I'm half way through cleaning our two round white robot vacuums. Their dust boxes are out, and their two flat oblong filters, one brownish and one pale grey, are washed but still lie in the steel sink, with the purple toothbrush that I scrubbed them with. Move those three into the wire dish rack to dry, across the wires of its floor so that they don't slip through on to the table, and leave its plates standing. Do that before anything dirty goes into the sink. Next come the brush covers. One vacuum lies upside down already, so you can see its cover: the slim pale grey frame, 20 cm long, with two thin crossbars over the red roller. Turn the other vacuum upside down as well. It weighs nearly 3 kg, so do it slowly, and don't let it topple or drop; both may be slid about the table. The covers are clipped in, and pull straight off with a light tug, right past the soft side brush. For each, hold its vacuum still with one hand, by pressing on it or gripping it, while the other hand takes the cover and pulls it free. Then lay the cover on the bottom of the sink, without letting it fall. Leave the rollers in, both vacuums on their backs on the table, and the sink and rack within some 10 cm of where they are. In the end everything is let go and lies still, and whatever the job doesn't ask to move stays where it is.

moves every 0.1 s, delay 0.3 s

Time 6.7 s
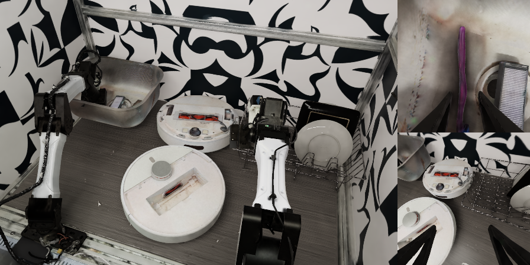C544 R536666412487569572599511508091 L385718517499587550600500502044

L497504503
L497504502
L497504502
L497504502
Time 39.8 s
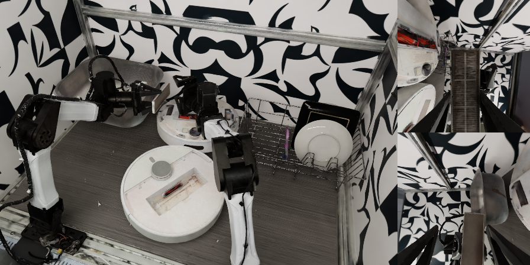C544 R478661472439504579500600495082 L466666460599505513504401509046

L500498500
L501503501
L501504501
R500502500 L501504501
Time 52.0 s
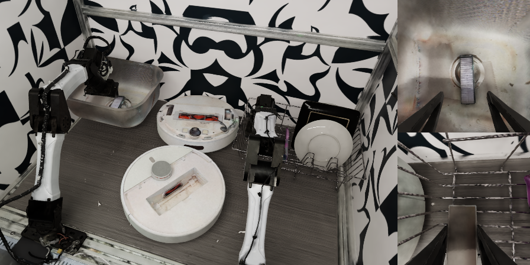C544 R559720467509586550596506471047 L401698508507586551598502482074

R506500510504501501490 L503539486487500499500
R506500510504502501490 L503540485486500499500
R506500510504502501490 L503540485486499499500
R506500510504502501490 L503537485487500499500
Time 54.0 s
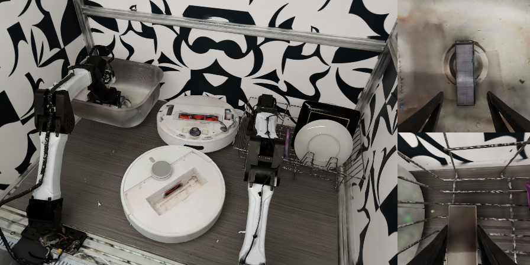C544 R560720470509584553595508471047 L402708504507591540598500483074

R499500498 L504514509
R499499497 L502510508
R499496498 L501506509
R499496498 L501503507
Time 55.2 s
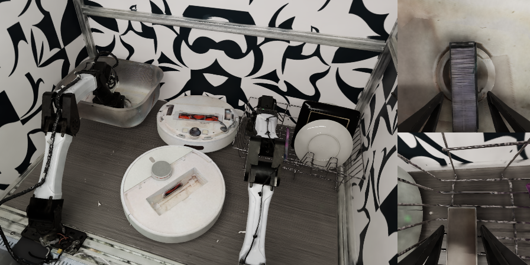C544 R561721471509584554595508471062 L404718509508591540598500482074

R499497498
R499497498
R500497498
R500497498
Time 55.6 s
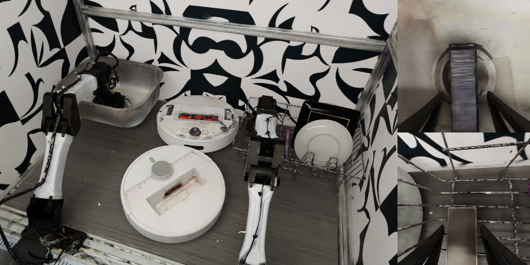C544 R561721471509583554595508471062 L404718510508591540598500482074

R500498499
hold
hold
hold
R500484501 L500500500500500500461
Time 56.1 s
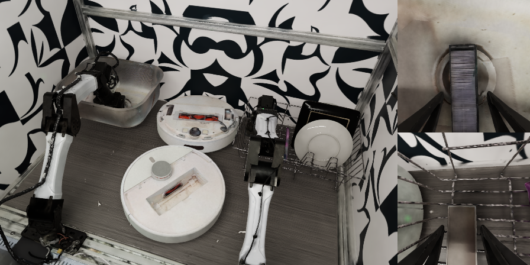C544 R561720470509584554595508471062 L404718510508591541598500482074

R500469501 L500500500500500500461
R500460501 L500500499500500500478
R499452501504500499500 L500500499500500500491
R497452497505501499500 L500500499500500500491
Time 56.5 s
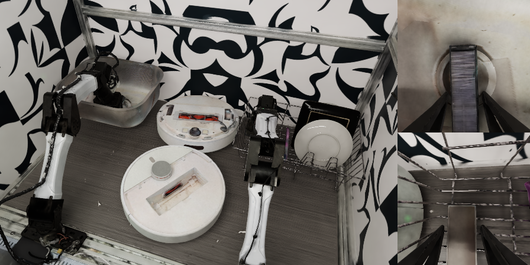C544 R560719469509585552595508471062 L404718510508591541598500482044

R496454493504501499500 L500500499500500500491
R494451490506501498500
R492452487508502497500
R489454484509502497500
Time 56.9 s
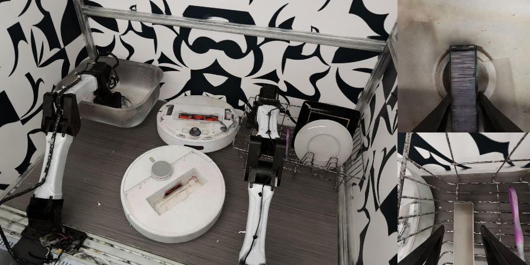C544 R560706468509584553595508471062 L404718510508591541598500482044

R492463494509501497500
R482457501513501503500 L501480497501500499490
R473454503515502508500 L502460495
R466461503514502513500 L505447490502500496490
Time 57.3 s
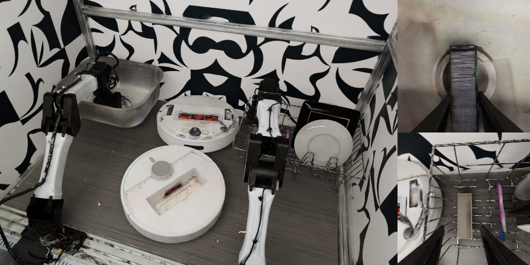C544 R556694459510584554595507471062 L404718510508591541598500482044

R463463509515501515500 L508435486504501494490
R464468515515500517500 L510435480503502493490
R475480516511500513500 L508444482503502494490
R476486516510500514506 L510446481503502493490
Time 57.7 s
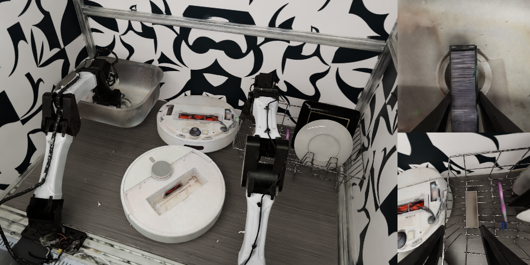C544 R548683456505580560594517470062 L404712509509591541598498483044

R475485517510500515506 L510447479502502493490
R471483518511500517500 L512445475502502492490
R475481517510499514500 L510451478502502493490
R473479517511499514500 L513448477502502490490
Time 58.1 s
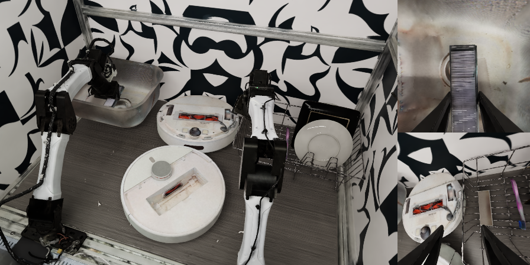C544 R541681457495577563590530470067 L407700506515589543598493481044

R472478517512499515500 L515448474501503488490
R468477518512499517500 L518447471500503486490
R475478517511499514500 L514453476501503489490
R470476518512498517500 L519452474501503484490
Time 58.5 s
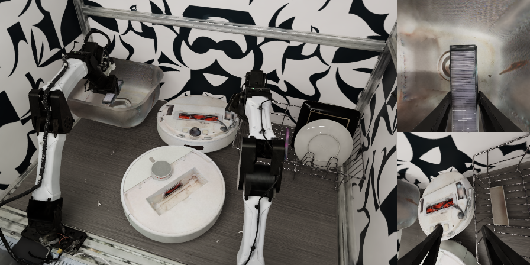C544 R534680459486574565585543470067 L410690501522588543597486480044

R464475519513498520500 L525452471499503480490
R469478517512498517500 L522459475499503482490
R463474518513498519506 L524462473497503480490
R460470519515498522506 L527467471495503477490
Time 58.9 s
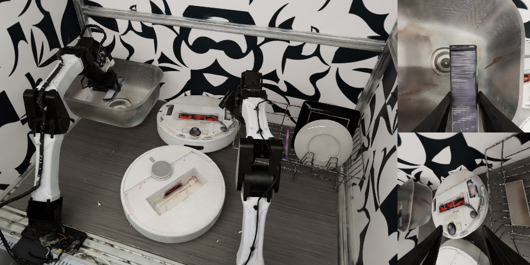C544 R526678460475569568577556471067 L414681495533585541594473479044

R455467520516499526506 L530471469493503474490
R451465520516498528500 L533469469494503471490
R449462521517498529500 L534466473496504470490
R450460521518498529500 L535463475497504469490
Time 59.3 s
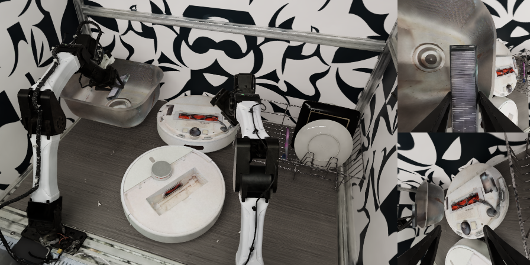C544 R515677462463561570565571473074 L421677488549580535587454481044

R451459520518498529500 L536461477498504469490
R452458520518498529500 L536462477498504469490
R455459519517498528506 L536461477498504468490
R458464518516499527506 L535460478498504468490
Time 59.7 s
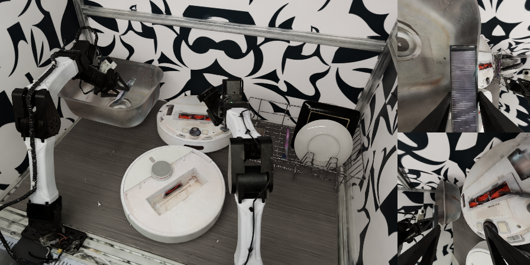C544 R500674465450545574545587477075 L429675481568568528572432488043

R464474517514499524500 L534459478498504468490
R470485517512499521500 L534457478499505468490
R476494516509499517500 L533456478499505468490
R481497515508500514500 L532455479500505468490
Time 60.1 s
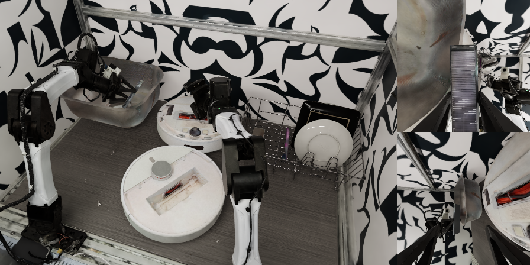C544 R487663467441523578522597488081 L439674474584550523552415495043

R485497513508500511500 L532454479500505468490
R488497512508500509500 L531452479501504468490
R492499511507500507500 L522453485504504475490
R495501510507501505500 L520453488508503482490
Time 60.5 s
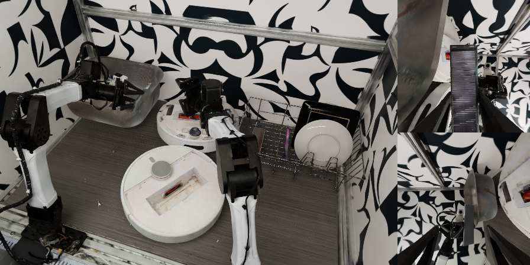C544 R480661469438512577508599491081 L449672467594527519527404505043

R496502510506501503500 L518454490510503487490
R496503509506501502500 L518464489509502491490
R496504509506501502500 L517473489507501493490
R496505509506501502500 L513477492506500495490
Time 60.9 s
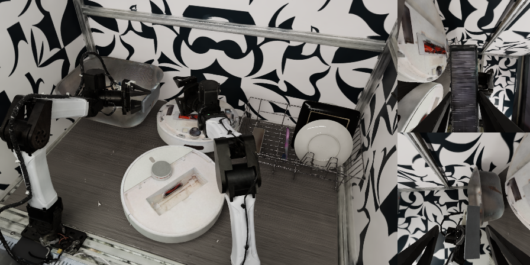C544 R479660470437508577503600492081 L456667464598510517508401507043

R497505509506501502500 L509479495506499496490
R497507509505501501500 L507481497506498496490
R497506508504500501500 L506482497505498496490
R498499505504500501500 L507484496505499496490
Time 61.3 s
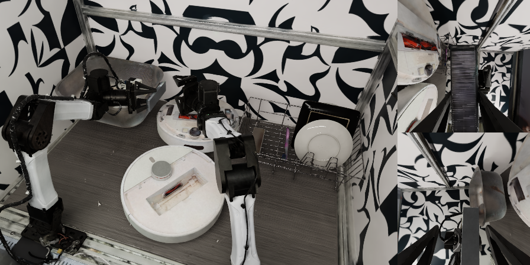C544 R478659470437506578502600494081 L462664461599505514504400506043

R499490502505500501500 L507484496505499497490
R499484500505500501500 L504485497505499497490
R500487500504500501500 L502486499505499498490
R500490500 L499487500505499498490
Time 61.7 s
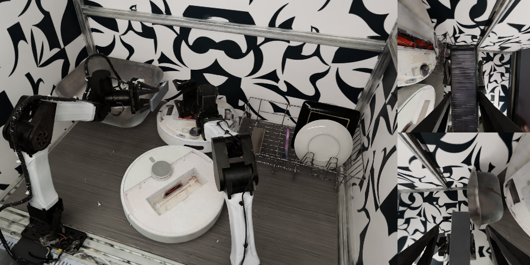C544 R478664472438506578502600494081 L465663460599503515503400507043

R500492500 L499486500505499498490
R500494500 L499487500505499498490
R500497500 L499487500506499498490
L499488500505499499490
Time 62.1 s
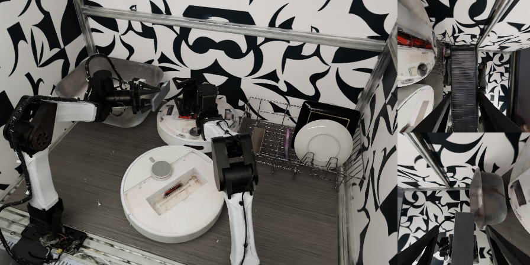C544 R478662472438503578501600497081 L465663459599503515502400507043

L499489499504499499490
L499490499504499499490
L499491499503500499490
L500494499
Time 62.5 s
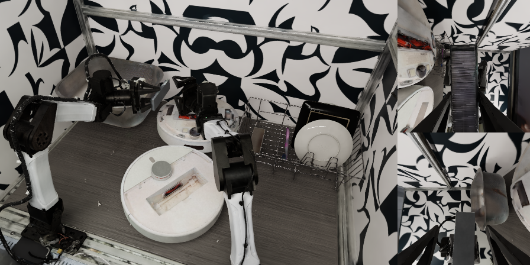C544 R478661472438502578501600497081 L465662460599502516501400505043

L500498500
hold
hold
R492500497
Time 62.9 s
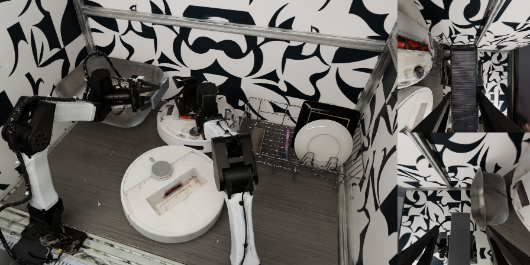C544 R478661472438502578501600497081 L465660459599501516501400503043

R486501496
R482501495
R487501496
R491501497
R495501498
R495501498
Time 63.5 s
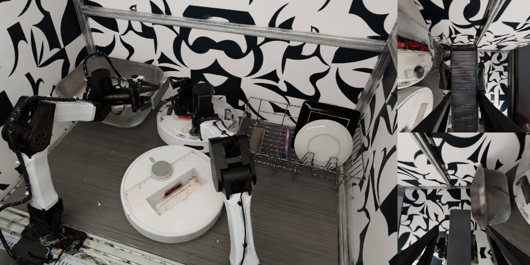C544 R472661471437502577501600497081 L465660459599501516501400503043

R494501498
R492502497
R492501497
R494502498
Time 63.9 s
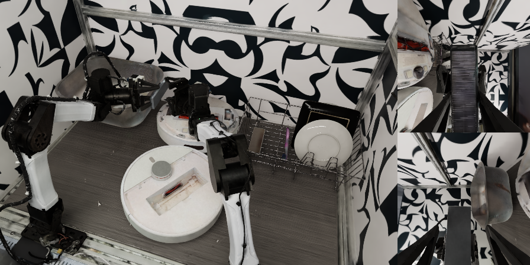C544 R470661471437502578501600497081 L465660460599501516500400502043

R498502499
hold
R502502500500501500460
R501502500500501500460
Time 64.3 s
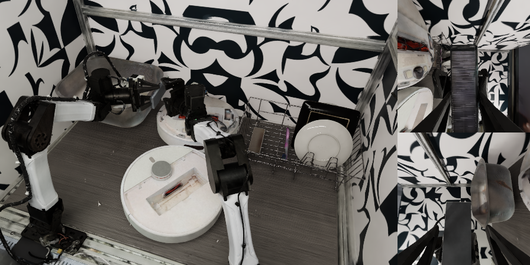C544 R467661470437502578501600497081 L465660460599501516500400502043

R501502500500501500471
R501507499498501499489
R501507499498500499490
R501507499498500499490
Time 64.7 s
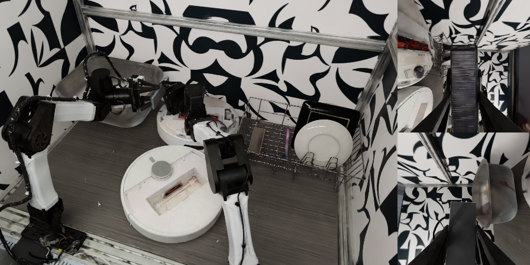C544 R468660470437501578500600499044 L465660459599501516501400503043

R501507499
R501507499
R501507499
R501506500
R501506500
R501506500
R500506500
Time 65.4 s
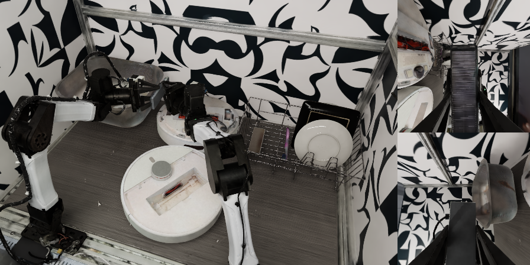C544 R468660470438501578500600499044 L465660459599501515501400503043

R499506500
R499506500
R499506500
R499506500
R499506500
R499506500
R500506500
R500505500
R500505500
R500505500
R500505500
R500505500
R500504500
R500504501 L500498500501499500529
R500504501 L500498500501499500529
L500499500500499500520
R499493501
R499493501
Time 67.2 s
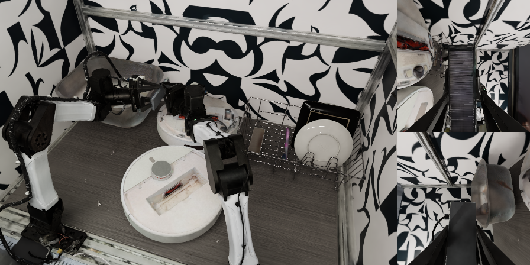C544 R468663469438504578502600496044 L465660459599500515500400502071

R499493501
R515494503502500500490 L487501505500499502500
R529495506501500498490 L476501509501498504500
R540496507501500497490 L467501512501499505500
R538494507501501497490 L470500509501499504500
R539490502502501492490 L480501504503500510505
R534487495502499487490 L491508498502501515505
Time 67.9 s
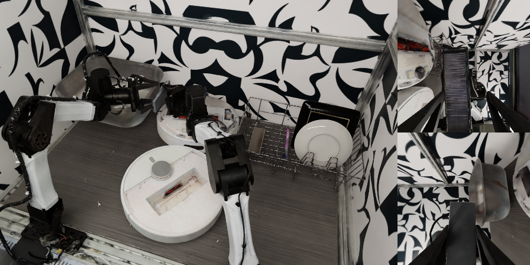C544 R472665470437508577504600493044 L461660462598502518502400500071

R525481492504498488490 L496512497500502515500
R527473488504498485490 L497517496500500518500
R535466488506498482490 L498523497499498521500
R529460490508499486490 L498524496497498518500
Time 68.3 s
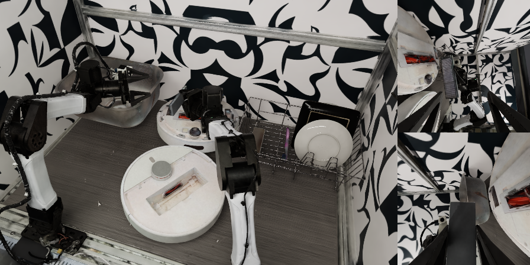C544 R485674472440522577515597483044 L455655466597507522509401489076

R533459492508499484490 L498523495498498519507
R535461492507498481490 L500525494499498521507
R526460494508498485490 L501522493498499517500
R532461493508499483490 L506524494499498519500
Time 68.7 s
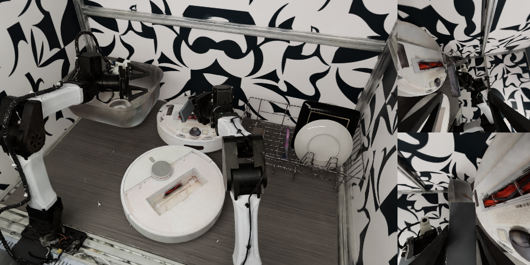C544 R495678469444536575531593478044 L454656469594519529525404484079

R536464492507499481490 L509532495499497521500
R528463495508499485490 L508529494498498517500
R534464496507500482490 L514535496499498519500
R539467495506500480490 L519543499499496521500
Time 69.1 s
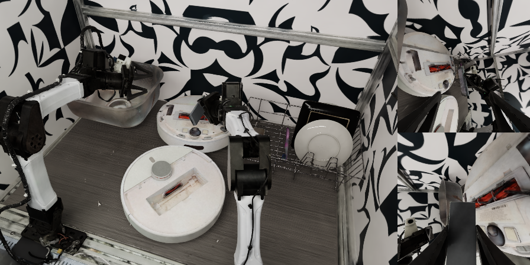C544 R504679466449549571547585475044 L456657469588532535540411479082

R531466497507500483490 L516540499498497518500
R536471497506501481490 L520545499498497520500
R540478496504501479490 L519550502499495522500
R532477498504501483490 L513545503498496519500
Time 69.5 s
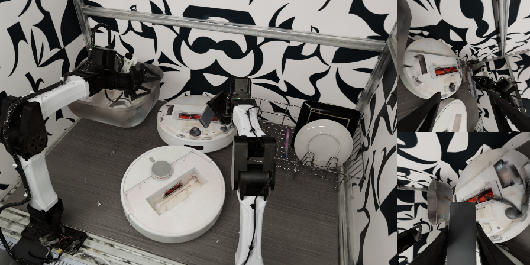C544 R514678464457558569561575475044 L463659469582540542553420473082

R537479499504501481490 L516546502499496521500
R542486498502501479490 L518547502500495523500
R533488500502501483490 L514541501499496519500
R538492501501502481490 L517546499499496521500
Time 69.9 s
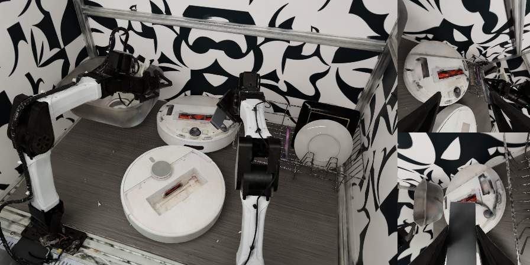C544 R523677462467566567573563474044 L469665470573549548565430472082

R542498501500502479490 L516549500499495524500
R535498503501502483490 L511544502499496520500
R540498502500502481490 L513548500499495522500
R544497502500502479490 L514550500500494525500
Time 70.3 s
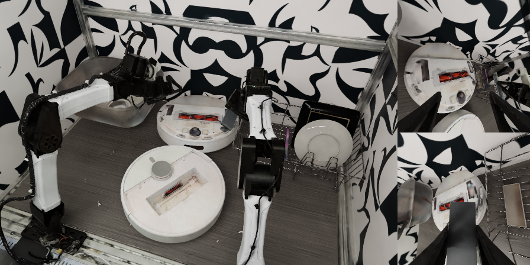C544 R533677459479573565584548473044 L477669472563555556576442471082

R536493504502502483490 L511544501499495522500
R540496503501503482490 L513547498499496523500
R544499503500503480490 L510550498500495525500
R539498505501502482490 L508546499499495522500
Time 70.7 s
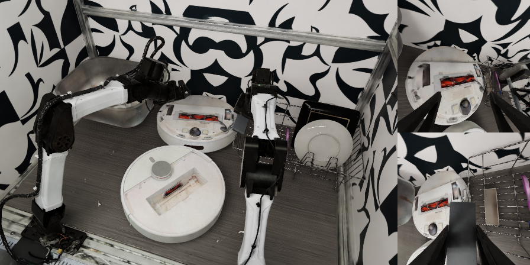C544 R543681457492579561591531472044 L485674474552558563585455472082

R541503507501502483490 L506547499499496522500
R543507508501502483490 L504546496498496522500
R544511509501502483490 L504543498498496522500
R542519512501503486490 L504543497498496521500
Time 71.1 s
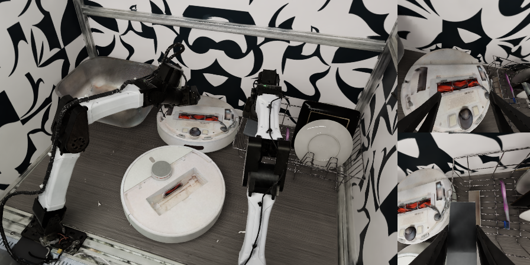C544 R553684456504582557595515471044 L491679475541560569591468474082

R539525516502503489490 L502544495497497520500
R535530519502502492490 L499545495496497520500
R527520518504502494490 L495541495495498518500
R525519519504502495490 L495539495495498517500
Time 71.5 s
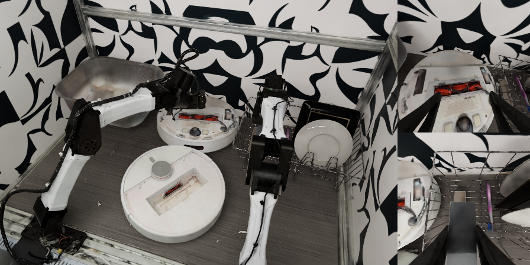C544 R563692455514584552596501472044 L496682476532560574595479476082

R524519520505502496490 L495539493494499517500
R525523523506503497490 L497539493495499516500
R522515521506503498490 L496540492494500515500
R520511522508503498490 L495542492493500515500
